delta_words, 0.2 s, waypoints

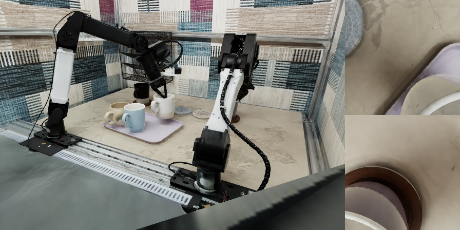R 295 307 931, -6 96 29, 98 0 18, 6. L -37 272 901, 41 91 5, 14 0 -99, 9. Camera 395, 0 38 93, 100 0 0

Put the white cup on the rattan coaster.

R right 0 close 6 L up 1 tipaway 0 close 9
